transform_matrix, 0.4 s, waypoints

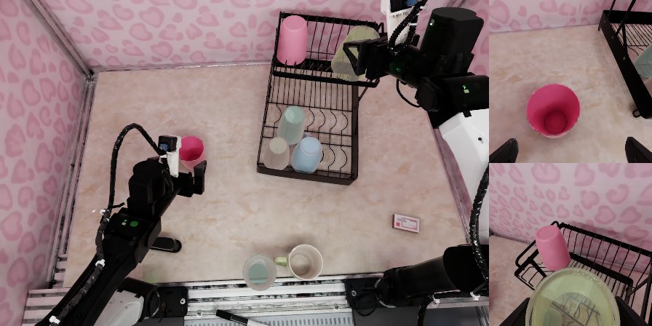R 487 -210 370, 82 38 -42, 37 -92 -11, 70. L 325 192 157, 80 -30 -53, -28 -95 12, 90. Camera 27 52 860, 38 -1 -93, -4 -100 -1
right matrix: 0.432 0.366 0.825 0.487 0.062 -0.924 0.377 -0.210 0.900 -0.112 -0.421 0.370; gripper: 0.070
left matrix: 0.538 -0.278 0.796 0.325 -0.055 -0.954 -0.296 0.192 0.841 0.116 -0.529 0.157; gripper: 0.090

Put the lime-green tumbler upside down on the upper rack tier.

right matrix: 0.407 0.420 0.811 0.497 0.149 -0.907 0.394 -0.220 0.901 -0.039 -0.431 0.367; gripper: 0.029
left matrix: 0.613 -0.281 0.738 0.326 -0.162 -0.959 -0.231 0.205 0.774 0.022 -0.633 0.135
